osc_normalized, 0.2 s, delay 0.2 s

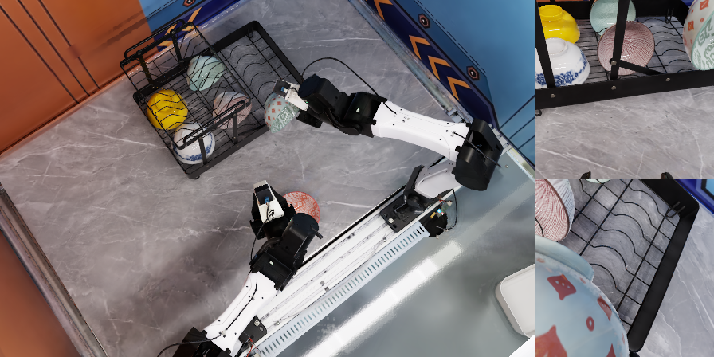R 361 -185 197, 71 0 -70, 41 -81 42, 7. L 215 32 185, 87 -27 -41, -26 -96 8, 36. Camera -53 215 1426, 23 -17 -96, -60 -80 0

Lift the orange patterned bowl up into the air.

[0.057, -0.104, -0.044, -0.054, -0.042, 0.008, 1.00, -0.033, 0.003, -0.036, -0.003, 0.139, -0.002, 0.12]
